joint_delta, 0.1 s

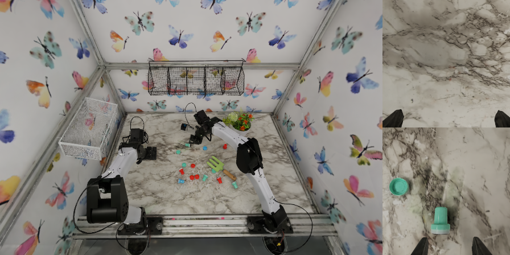R joints 34 143 129 -51 -18 -37, 453 61 68, 16 50 -85, 96 -27 2, 42. L joints 2 83 55 -38 0 -1, 324 315 102, 41 1 -91, 4 -100 0, 93. Camera -128 75 887, 64 -1 -77, -1 -100 1

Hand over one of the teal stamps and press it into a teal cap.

R502516520477484494499 L500502502497502502500
